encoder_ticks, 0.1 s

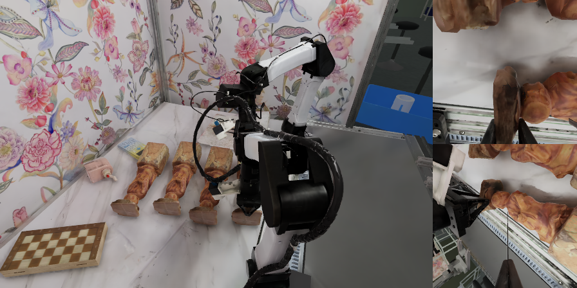R joints 42 79 62 -59 -36 27, 135 -50 167, -25 57 -78, 25 -75 -62, 1. L joints -64 81 51 -60 0 -74, 95 106 73, -1 0 -100, 18 -98 0, 24. Camera 11 595 675, 28 -75 -59, -94 -34 -1
2521,2943,2755,1371,1635,2354,1,1319,2966,2628,1363,2050,1202,24

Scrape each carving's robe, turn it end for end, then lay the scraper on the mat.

2442,2841,2682,1311,1664,2368,0,1319,2966,2628,1363,2050,1202,0
